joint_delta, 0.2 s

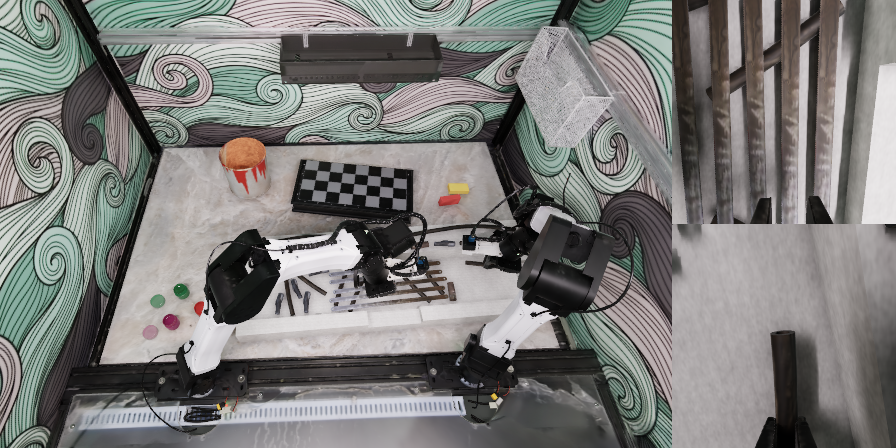R joints -29 99 58 -51 -13 -108, 262 -405 39, 9 21 -97, 98 -20 5, 9. L joints -62 121 92 -46 6 21, 193 -120 67, 3 -30 -95, -100 -8 -1, 18. Camera -180 21 918, 55 -3 -83, -4 -100 1

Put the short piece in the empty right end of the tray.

R496509486500497501491 L497520493516493498499
